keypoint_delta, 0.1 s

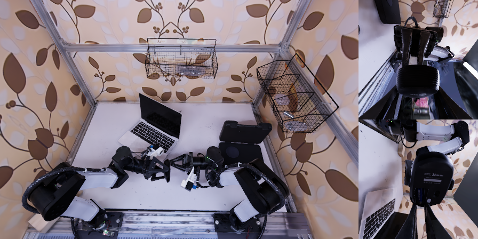R -38 705 330, -100 -2 0, 2 -99 -11, 12. L -61 697 285, 97 1 -22, 2 -100 2, 57. Camera 888, -1 77 63, 100 1 0

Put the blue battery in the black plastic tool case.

R524503501500487493499509495 L501500500499540498500459500
